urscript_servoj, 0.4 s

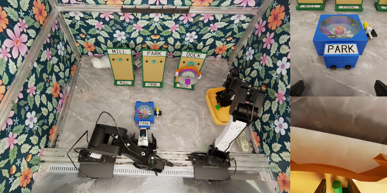R joints -18 114 74 -48 2 51, 340 -423 20, 1 -4 -100, -93 -36 1, 30. L joints -100 107 47 -50 -64 -112, 111 57 65, 91 0 -41, 0 -100 -1, 92. Camera -187 37 990, 51 2 -86, 3 -100 0
servoj([-0.3131, 1.9813, 1.2859, -0.8459, 0.0346, 0.8885]) # right
rq_move(172) # right
servoj([-1.7495, 1.8682, 0.8284, -0.8710, -1.1132, -1.9475]) # left
rq_move(1) # left

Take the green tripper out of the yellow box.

servoj([-0.3105, 1.9825, 1.2833, -0.8426, 0.0500, 0.8945]) # right
rq_move(173) # right
rq_move(0) # left
